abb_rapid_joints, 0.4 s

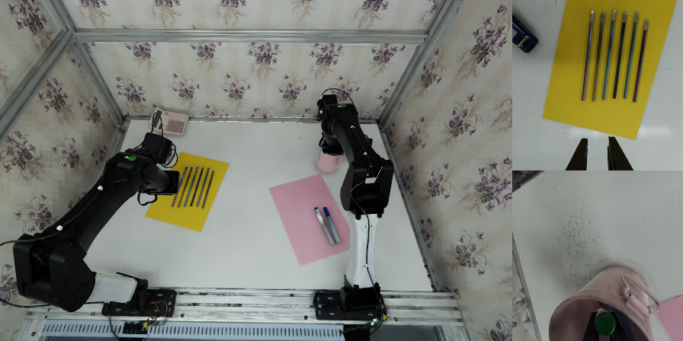R joints 5 134 125 -70 23 111, 500 -318 111, 23 -37 -90, -91 24 -34, 8. L joints -15 81 67 -56 -4 -13, 304 238 154, 36 0 -93, 0 -100 0, 15. Camera -118 -30 868, 57 0 -82, 1 -100 1
T_ROB_R: MoveAbsJ [5.3,134.3,125.4,-70.1,23.4,111.1], vmax, fine, tool0;
T_ROB_R: g_MoveTo 8.1;
T_ROB_L: MoveAbsJ [-14.6,80.9,67.4,-56.2,-4.2,-13.3], vmax, fine, tool0;
T_ROB_L: g_MoveTo 15.3;

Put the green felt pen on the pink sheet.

T_ROB_R: MoveAbsJ [4.5,133.1,133.3,-78.8,23.3,110.0], vmax, fine, tool0;
T_ROB_R: g_MoveTo 4.3;
T_ROB_L: g_MoveTo 15.9;
